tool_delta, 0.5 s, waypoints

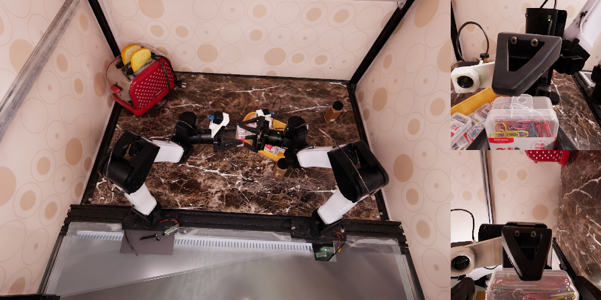R 74 727 467, -98 1 18, 1 100 -2, 88. L 61 730 455, 100 3 6, 6 -7 -100, 48. Camera 917, 2 88 48, 100 -2 0

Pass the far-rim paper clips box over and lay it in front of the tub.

R506504464493501499501 L500496474499497501486
